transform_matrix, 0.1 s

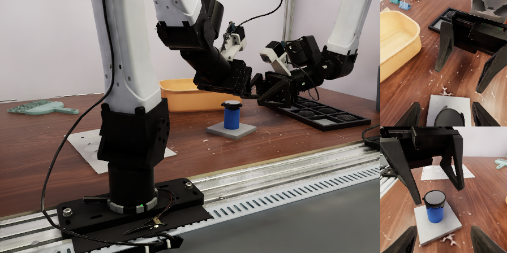R 236 -63 71, 1 98 -21, 100 0 1, 65. L 228 -2 96, 39 -72 -58, -88 -47 -1, 63. Camera -429 419 266, 86 -41 -32, -43 -90 0
right matrix: -0.007 1.000 0.006 0.236 0.212 -0.005 0.977 -0.063 0.977 0.008 -0.211 0.071; gripper: 0.065
left matrix: 0.267 -0.880 0.393 0.228 -0.513 -0.475 -0.715 -0.002 0.816 -0.011 -0.578 0.096; gripper: 0.063

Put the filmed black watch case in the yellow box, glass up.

right matrix: 0.119 0.993 0.021 0.224 0.372 -0.064 0.926 -0.090 0.921 -0.102 -0.376 0.067; gripper: 0.066
left matrix: 0.261 -0.899 0.351 0.227 -0.584 -0.437 -0.684 0.000 0.769 -0.027 -0.639 0.103; gripper: 0.064
